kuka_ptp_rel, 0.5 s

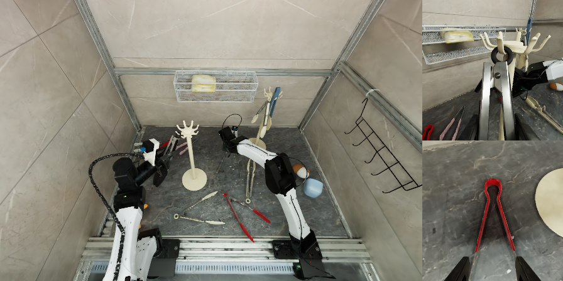R joints 33 137 114 -37 26 37, 523 -57 68, 61 -13 -78, -20 -98 1, 49. L joints 12 45 38 5 51 1, 287 232 341, 78 -63 -1, -63 -78 2, 37. Camera -114 72 885, 64 0 -77, 1 -100 1

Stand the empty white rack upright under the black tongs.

R: GRIP(49.6)
L: PTP_REL {A1 -1.80, A2 1.46, A3 -6.83, A4 16.66, A5 -2.20, A6 -6.27}
L: GRIP(0.0)
